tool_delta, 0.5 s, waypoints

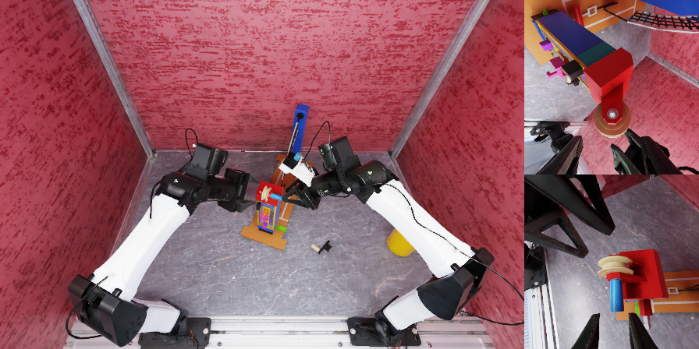R 81 592 417, -72 66 20, 38 14 92, 24. L -20 591 426, 69 63 37, 25 -68 69, 54. Camera 893, 1 77 64, 100 -1 0

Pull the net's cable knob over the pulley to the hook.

R384568547498508494519 L552465487510514554499
